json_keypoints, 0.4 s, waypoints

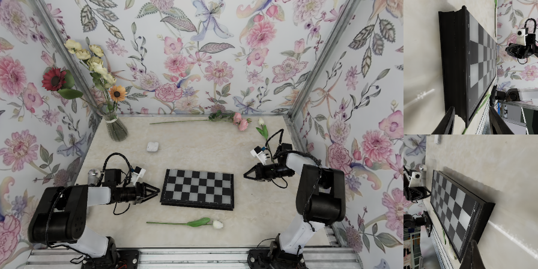R 309 -225 87, 14 80 -59, 23 -60 -76, 0. L 246 168 57, 22 -89 -39, -5 -41 91, 41. Camera -104 -22 883, 63 -1 -78, -1 -100 1
{"right": {"points": [292.6, -320.3, 157.9, 306.5, -218.8, 94.8, 311.1, -230.9, 79.5]}, "left": {"points": [219.6, 275.3, 103.4, 244.9, 155.5, 84.9, 247.9, 180.4, 29.1]}}

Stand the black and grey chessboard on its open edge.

{"right": {"points": [290.6, -311.6, 139.5, 301.7, -209.8, 76.2, 306.5, -221.8, 60.9]}, "left": {"points": [245.0, 271.8, 102.5, 263.2, 154.2, 72.6, 268.6, 177.9, 27.1]}}
